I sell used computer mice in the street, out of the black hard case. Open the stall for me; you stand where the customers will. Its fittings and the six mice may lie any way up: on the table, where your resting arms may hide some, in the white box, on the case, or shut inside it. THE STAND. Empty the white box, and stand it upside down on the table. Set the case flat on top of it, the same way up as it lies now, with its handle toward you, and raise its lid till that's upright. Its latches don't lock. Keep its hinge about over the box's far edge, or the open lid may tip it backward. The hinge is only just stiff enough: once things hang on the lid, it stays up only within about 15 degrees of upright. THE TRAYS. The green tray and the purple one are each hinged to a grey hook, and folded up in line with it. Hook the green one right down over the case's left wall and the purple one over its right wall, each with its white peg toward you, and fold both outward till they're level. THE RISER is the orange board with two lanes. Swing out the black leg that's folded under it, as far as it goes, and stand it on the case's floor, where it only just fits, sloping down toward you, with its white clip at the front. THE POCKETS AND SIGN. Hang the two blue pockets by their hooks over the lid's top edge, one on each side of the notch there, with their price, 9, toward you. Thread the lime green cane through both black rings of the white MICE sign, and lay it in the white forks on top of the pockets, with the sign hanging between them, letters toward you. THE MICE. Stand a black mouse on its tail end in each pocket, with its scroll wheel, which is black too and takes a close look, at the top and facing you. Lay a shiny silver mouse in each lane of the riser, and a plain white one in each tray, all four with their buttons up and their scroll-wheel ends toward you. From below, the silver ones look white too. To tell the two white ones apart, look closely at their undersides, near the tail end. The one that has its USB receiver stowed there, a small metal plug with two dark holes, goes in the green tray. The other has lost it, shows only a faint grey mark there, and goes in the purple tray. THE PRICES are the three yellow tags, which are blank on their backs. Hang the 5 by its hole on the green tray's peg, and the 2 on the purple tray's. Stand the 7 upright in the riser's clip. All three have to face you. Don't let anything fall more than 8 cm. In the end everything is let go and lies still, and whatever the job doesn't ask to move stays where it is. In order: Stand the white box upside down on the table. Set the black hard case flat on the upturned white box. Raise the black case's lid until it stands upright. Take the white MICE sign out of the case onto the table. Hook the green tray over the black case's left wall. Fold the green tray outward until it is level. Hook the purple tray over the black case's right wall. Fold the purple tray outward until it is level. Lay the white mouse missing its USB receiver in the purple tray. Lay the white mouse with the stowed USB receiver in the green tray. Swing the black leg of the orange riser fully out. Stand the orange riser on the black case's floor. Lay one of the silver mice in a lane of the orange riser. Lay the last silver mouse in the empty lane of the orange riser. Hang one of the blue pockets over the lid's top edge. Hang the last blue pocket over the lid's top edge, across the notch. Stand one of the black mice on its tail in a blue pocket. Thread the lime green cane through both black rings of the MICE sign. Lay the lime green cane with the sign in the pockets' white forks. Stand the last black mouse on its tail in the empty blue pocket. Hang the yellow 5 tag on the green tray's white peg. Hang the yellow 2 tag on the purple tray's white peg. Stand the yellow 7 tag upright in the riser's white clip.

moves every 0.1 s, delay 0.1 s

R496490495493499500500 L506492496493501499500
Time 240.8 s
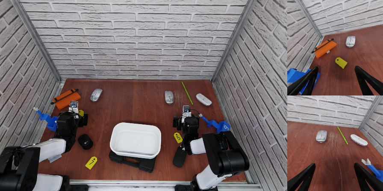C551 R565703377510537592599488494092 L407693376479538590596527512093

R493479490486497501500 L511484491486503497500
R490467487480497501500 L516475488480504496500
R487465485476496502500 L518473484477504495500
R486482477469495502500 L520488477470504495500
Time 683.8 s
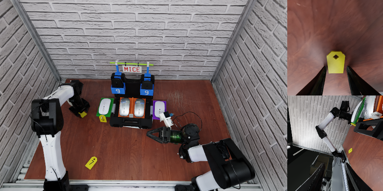C551 R507675333401496510499595530048 L408721388500600501559499580052

L500501498
L500501498
L500501499
L500501498
L500501499
L500501499
hold
L500501499
L500501499
L500501499499500500478
L500501498499500500478
L501501500500500500488
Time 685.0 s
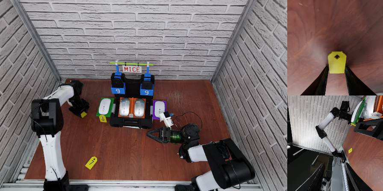C551 R507675333401496510499595530048 L408721387500600501559500581039

L501501500500500500495
L501501500500500500495
hold
L501494500500500500506
L501487500
L501471500
L501456499
L500458501
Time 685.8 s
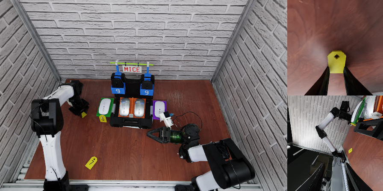C551 R507675333401496510499595530048 L409719387500600500559500581035

L500465501
L500474498
L499477499
L500477502503501501500
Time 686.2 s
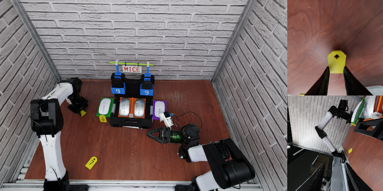C551 R507675333401496510499595530048 L409716386501600498559501581035

L499477503503501501500
L499478504504501501500
L499483504504501501500
L499491501
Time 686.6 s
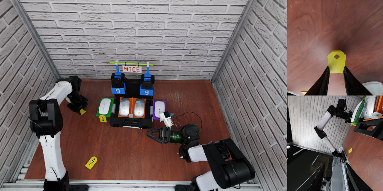C551 R507675333401496510499595530048 L409711387501600500559500581035

hold
L499504500
L499504500
L499504500
L499504500
L499504500
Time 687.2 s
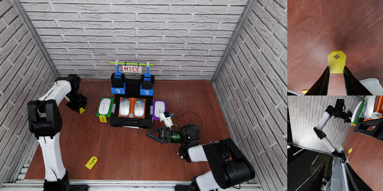C551 R507675333401496510499595530048 L409709387500600501559499581035

L499504501
L500504500
L500504500
L500504500
L509498489502503496500
L517492478504506492500
L522487473506507489500
L527473477511509487500
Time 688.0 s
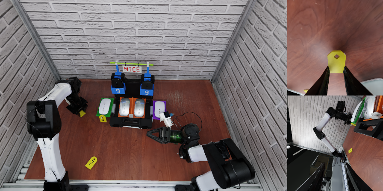C551 R507675333401496510499595530048 L410711381503600498562500579035

L529469480515509485500
L528474480513509486500
L530477478512510485500
L532478479512511484500
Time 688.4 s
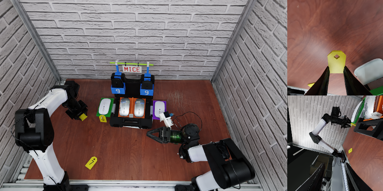C551 R507675333401496510499595530048 L417704372513599507567486573035

L530480479511510485500
L531478478511510484500
L533477477512511483500
L530480479511510485500
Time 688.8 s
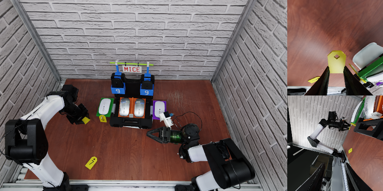C551 R507675333401496510499595530048 L425699364526596513571472565035

L532479478511511484500
L533478478512511483500
L529481480510510484500
L532479479511511483500
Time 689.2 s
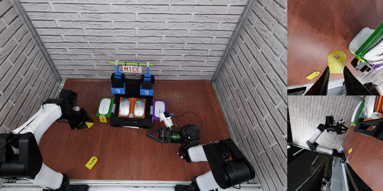C551 R507675333401496510499595530048 L433695355539590518572458555035

L535478478511512482500
L530482481510510484500
L532480480511511482500
L534479480512512481500
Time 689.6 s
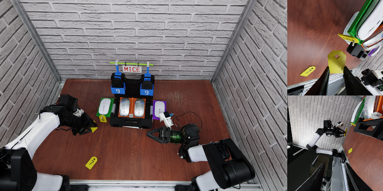C551 R507675333401496510499595530048 L440691348551583520571446545035

L529482484510510484500
L532480484511511483500
L534479485512512481500
L540479481513514478500
